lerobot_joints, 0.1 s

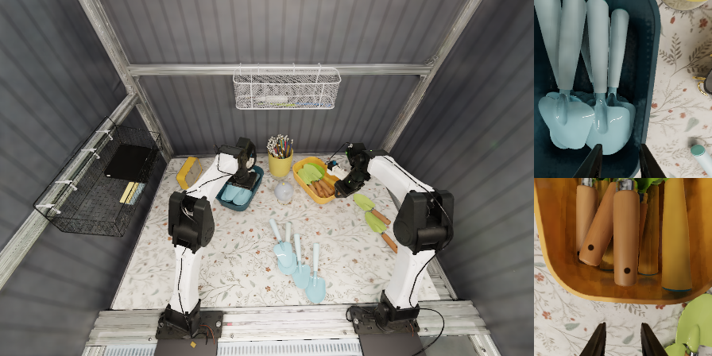R joints 4 118 100 -64 -7 -25, 428 -252 97, 13 14 -98, 50 -86 -6, 34. L joints -19 128 119 -67 0 0, 467 142 112, 22 -8 -97, -33 -95 0, 35. Camera -49 60 799, 63 -1 -78, -2 -100 -1
{"right_j1.pos": 3.6, "right_j2.pos": 117.8, "right_j3.pos": 100.0, "right_j4.pos": -63.6, "right_j5.pos": -6.9, "right_j6.pos": -24.8, "right_grip.pos": 37, "left_j1.pos": -19.1, "left_j2.pos": 128.4, "left_j3.pos": 119.4, "left_j4.pos": -67.1, "left_j5.pos": 0.1, "left_j6.pos": -0.5, "left_grip.pos": 38}

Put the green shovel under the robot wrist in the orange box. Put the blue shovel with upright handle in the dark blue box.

{"right_j1.pos": -0.4, "right_j2.pos": 107.4, "right_j3.pos": 91.2, "right_j4.pos": -61.2, "right_j5.pos": -6.0, "right_j6.pos": -27.0, "right_grip.pos": 37, "left_j1.pos": -23.9, "left_j2.pos": 119.2, "left_j3.pos": 107.2, "left_j4.pos": -59.2, "left_j5.pos": -4.0, "left_j6.pos": -13.1, "left_grip.pos": 39}
